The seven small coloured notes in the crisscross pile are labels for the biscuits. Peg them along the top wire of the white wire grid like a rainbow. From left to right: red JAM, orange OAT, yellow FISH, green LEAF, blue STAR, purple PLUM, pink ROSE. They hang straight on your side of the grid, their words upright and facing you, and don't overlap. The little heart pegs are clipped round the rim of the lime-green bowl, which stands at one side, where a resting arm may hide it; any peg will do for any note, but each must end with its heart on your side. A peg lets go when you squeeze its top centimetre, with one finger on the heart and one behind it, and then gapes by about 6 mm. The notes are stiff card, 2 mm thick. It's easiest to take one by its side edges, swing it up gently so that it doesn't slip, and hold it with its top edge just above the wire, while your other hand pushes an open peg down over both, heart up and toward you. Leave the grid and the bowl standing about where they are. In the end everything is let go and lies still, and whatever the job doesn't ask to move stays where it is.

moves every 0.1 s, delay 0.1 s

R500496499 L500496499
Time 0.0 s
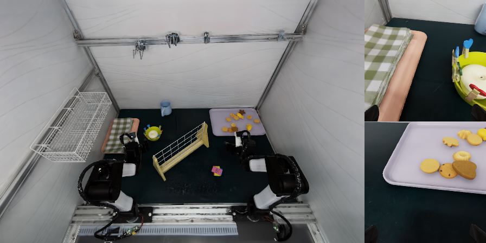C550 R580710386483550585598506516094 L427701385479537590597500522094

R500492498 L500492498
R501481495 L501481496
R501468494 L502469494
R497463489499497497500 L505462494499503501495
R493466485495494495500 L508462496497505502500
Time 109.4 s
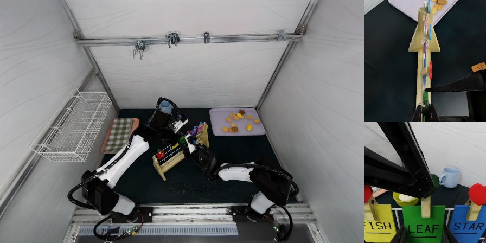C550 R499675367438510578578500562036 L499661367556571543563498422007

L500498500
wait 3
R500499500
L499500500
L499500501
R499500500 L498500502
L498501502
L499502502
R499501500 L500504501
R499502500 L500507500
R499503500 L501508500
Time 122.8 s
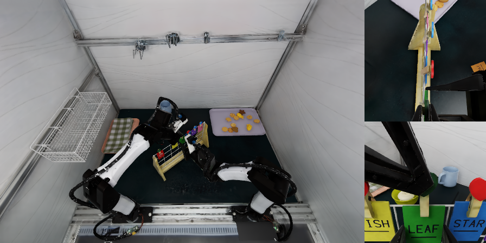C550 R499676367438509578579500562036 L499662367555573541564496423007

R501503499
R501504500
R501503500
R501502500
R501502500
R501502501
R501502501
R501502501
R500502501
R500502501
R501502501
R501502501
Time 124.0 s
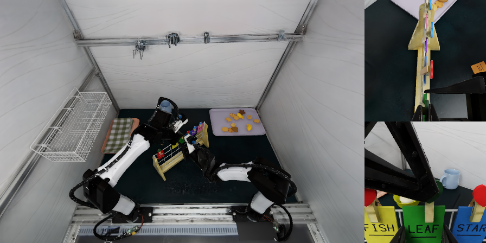C550 R498675367438508578578500562036 L499662367555573541564496423007

R501502501
R501502500
R501502500
R501502500
R501502500
R501502500
hold
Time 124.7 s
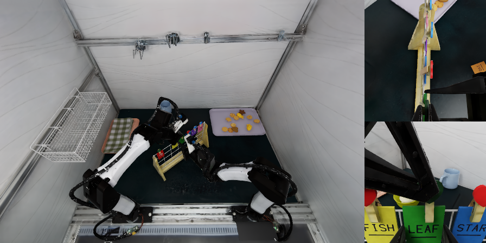C550 R498675367438509578578500562036 L499662367554573541564496423007

hold
L500500499500501500514
L500500500500501500513
L500500500500501500511
L502496502
L502494502
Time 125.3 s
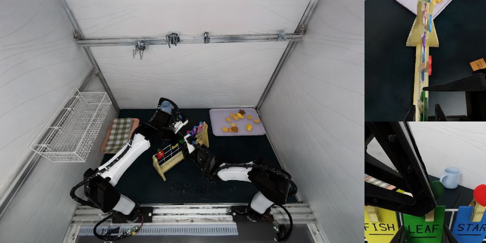C550 R498675367438509578578500562036 L499664366554575539564494423019

L502493503503500499500
R500501500500500499514 L501493503503500499500
R500501500500500499506 L501494503503500499500
L501495503
R501498501 L501495502
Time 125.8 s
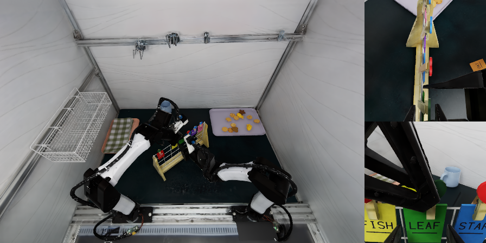C550 R498676366438511577578500563043 L499663367554574539564494423019

R501497501 L500496501
R501497501 L499497501
R500497500 L499498500
R502497499 L497496499
R504497497 L496495497
R508497492 L491488493
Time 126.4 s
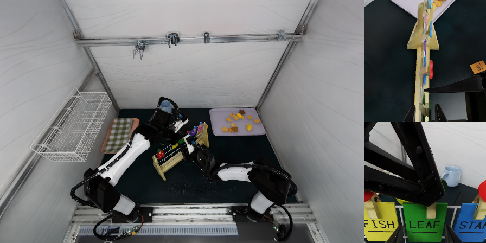C550 R498676366438511577578500563041 L500663367555573540563495423019

R513498487500500500500 L487482488
R520505483496499496500 L477478488
R523510481493498492500 L469478491
R529523481486496484500 L459488503498499501500
R534536482481495477500 L453498513497499501500
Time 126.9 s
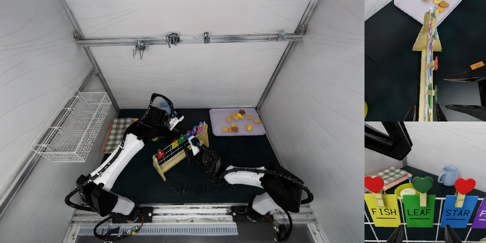C550 R504673361437512577577499563041 L493654367555571544565498424019

R538550482476493471500 L450516527496500501500
R541560480472492467500 L452529536496501501500
R540563477470490465500 L458546542496502501500
R540558475470489465500 L463553545497503500500
R541553473470489466500 L465555547499502499500
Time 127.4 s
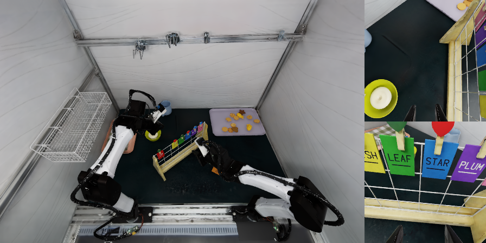C550 R520684357443552564572493569041 L469661384550572547570498429019

R543551470470489467500 L465557549500502498500
R544550469470489467504 L464558550500501498506
R545550468470489467500 L464558550501501498505
R546551468469489467500 L464553547
R548548467469489467500 L465545545503501498500
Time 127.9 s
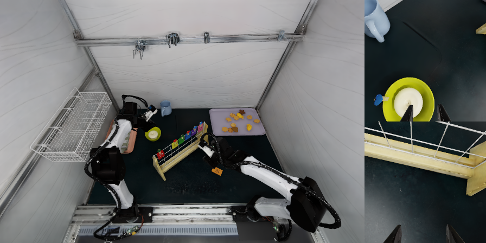C550 R535697351464585539562491578045 L453684404548574548572497431024

R546545468470489469500 L468534537504501498500
R544542469471490470500 L470529527503501498500
R536538472474491474500 L475525516501502497500
R530535476478492477500 L478522510500502497500
R522526482484494483500 L485519504499502497500
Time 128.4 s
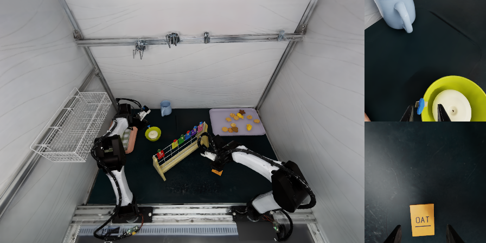C550 R547710345488599510553497585045 L440694415547571552574501432024

R516519486488496487500 L491516501498502497500
R512511490492498491500 L498513499498502497500
R509506492494499493500 L501511498498502497500
R509505491494499494500 L502510497497502497500
R509505491494499494500 L502511496496502497500
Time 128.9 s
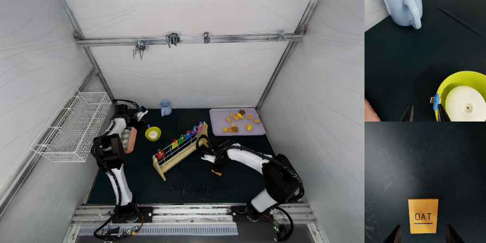C550 R550715343497600503550499587045 L437696417547570553573502432024

R509506490494499495500 L502511496496501496500
R508506491494499495500 L502512495496501496500
R507505491495499496500 L501512494495501497500
R505503494496500497500 L501510495496500498500
R503501497 L501507495497500498500
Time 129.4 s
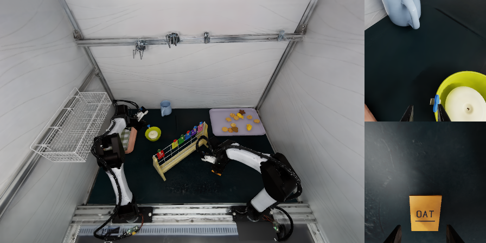C550 R551716342500600499549500587045 L437697417549570552572500431024

L501503497
L501502498
L500502498
L500503498
L500502498
L500502498
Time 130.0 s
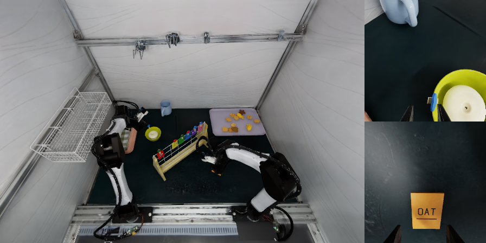C550 R552716341502600498549501587045 L437698416550570550572498431024

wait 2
L499498501
L499498501
L500498501
L500498501
L500498501
R500502500 L501499501499500500500
R501505501 L501500502497500500500
R501510501500501500505 L503502502493500499500
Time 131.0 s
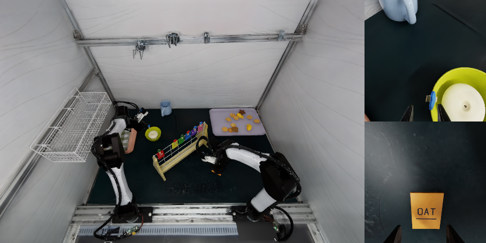C550 R552716341502600498549501587045 L437699416550571549572497431024

R502514501500502500505 L504504504490500499500
R502515500 L506508503487502497500
R502514498 L508512500485503496500
R502510497 L508514496485506495500
R501507497 L510514493486508493500
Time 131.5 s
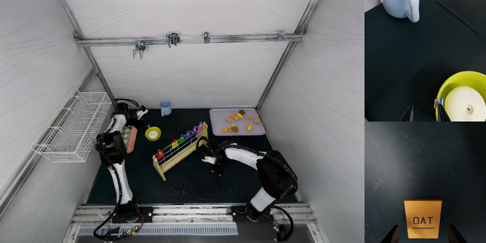C550 R552720342502600498550501586049 L436700419552574542572488432024

R502505496 L510510491489508494500
R502505496 L510508490492508494500
R503505495 L509508489493506496500
R503505495 L508508490494504497500
R502504496 L506508492495503498500
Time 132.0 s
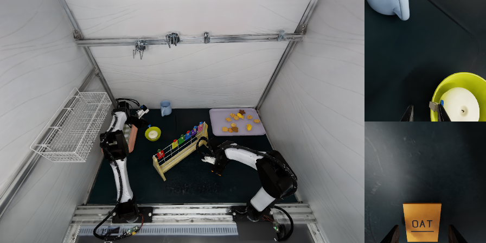C550 R552720342501600498550501586049 L438701419558574533567480428024

R501501498 L505508493496503499500
L504508495497502499500
L502507497
L501507498
L500506499
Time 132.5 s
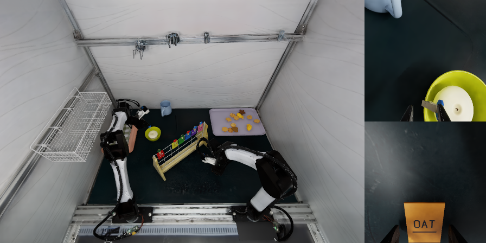C550 R553721341502600497551501586049 L440702418561573530565476427024

L499505499
L498504500
L498503500
L498503500
L498503500
L498503500
L499503500
L499502500
L499502500
L499502500
L499502500
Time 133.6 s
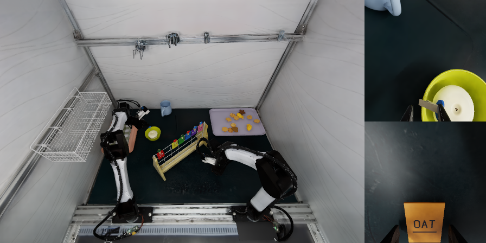C550 R553721341502600497551501586049 L439702417561574530565476428024

L499502499
hold
hold
hold
hold
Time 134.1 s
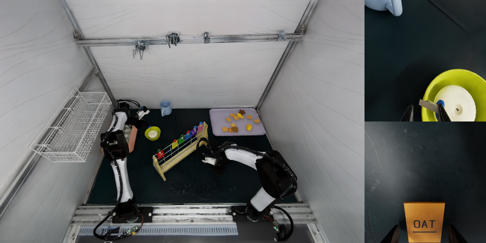C550 R553721341502600497551501586049 L439703418561574530565476428024

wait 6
L500500499
L500499499500500501500
L500497500501499502500
L499496500502498502500
L497493501503497503500
L496492501503496504500
L496490502504496504500
L496488503505496505500
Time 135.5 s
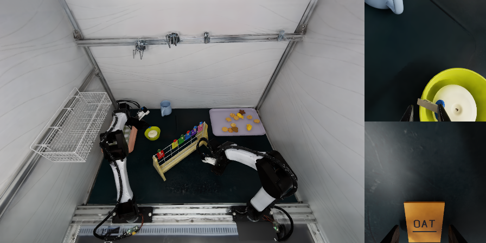C550 R553721341502600497551501586049 L439703417559574532566477429024

L496486504506496505500
L496484505507496505500
L497482505508497505500
L498480506509497504500
L499479506510497504500
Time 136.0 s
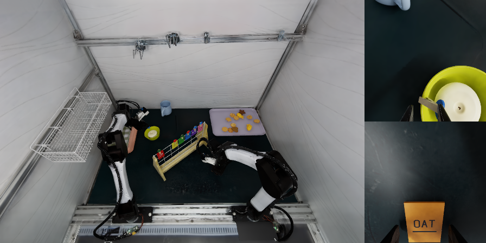C550 R553721341502600497551501586049 L437703417554576536570482431024

L499477506510497503500
L501476505511498503500
L502475505511498502500
L503475505511499501500
L503475505510499501500
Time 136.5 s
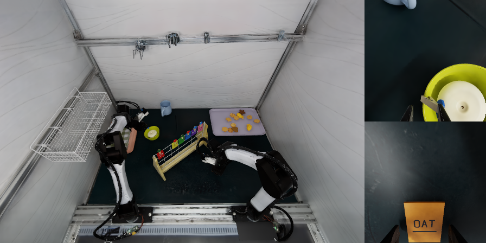C550 R553721341502600497551501586049 L436703416549576541573489433024

L503475506509500500512
L503475506508500500512
L504476506507500499507
L504476505507501499500
L505476505507501499500
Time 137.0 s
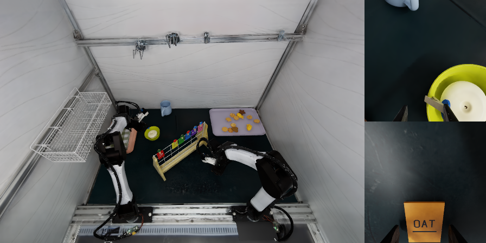C550 R553721341502600497551501586049 L436703416548576544574491434035

L505477505507501499500
L504477505506501499500
L502479505506501499500
L500481506506500499500
L500484506505500499500
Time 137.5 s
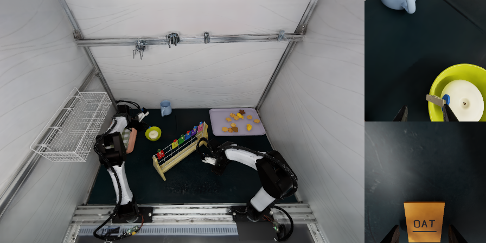C550 R553721341502600497551501586049 L437701416548576544574492433035

L501487506504500499500
L501492506503501499500
L500494506503501499500
L500495505
L501500502
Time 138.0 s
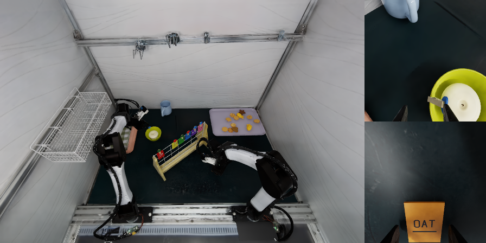C550 R553721341502600497551501586049 L437697417549574547574494433035

L501502501
L500502500
L500503500
L500503500
L500503500
L500503500
L500503500
L500503500
L499503500
L500502499500500501500
L500502498501500503500
L502502496502502506500
L501502492503502510500
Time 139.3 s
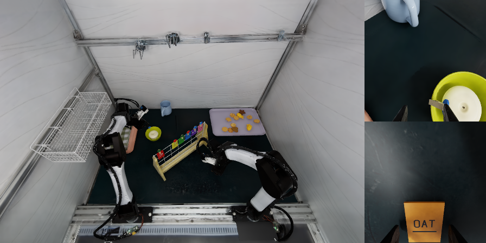C550 R553721341502600497551501586049 L438697418549573548574495432036

L502501488504503514500
L502496487506504517500
L500492489508504518500
L498493491508503518500
L497498491507503517496
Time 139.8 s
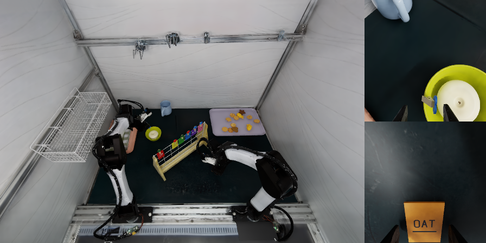C550 R553721341502600497551501586049 L440698414542577549569508428036

L497502491507502516500
L497503490506502515495
L497502491506502514500
L496498495506501512500
L495497497505500510500
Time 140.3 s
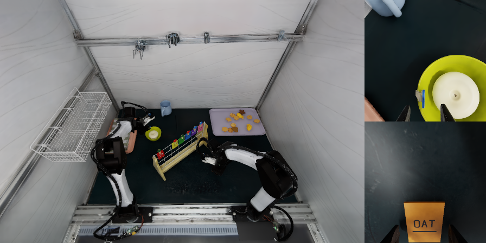C550 R553721341502600497551501586049 L441699410533579551563522426030

L495497498504499507500
L495497498503499505500
L495497497502499504500
L496497496501499503500
L496497496501499503500
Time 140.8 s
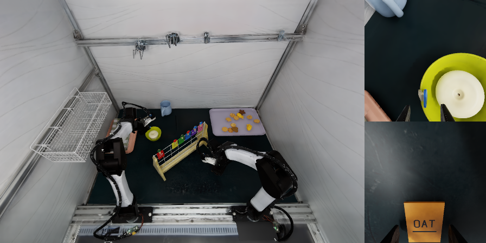C550 R553721341502600497551501586049 L441699410529579554561528426030

L497497497
L498498498
hold
hold
hold
